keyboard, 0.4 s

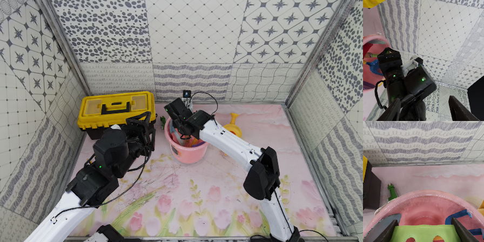R 27 676 575, 7 61 79, 100 -4 -6, 72. L -99 508 400, 36 18 92, -13 -96 24, 67. Camera 889, 0 78 63, 100 0 0

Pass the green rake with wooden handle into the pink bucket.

R> d1 f16 w5 x40 L> d1 f1
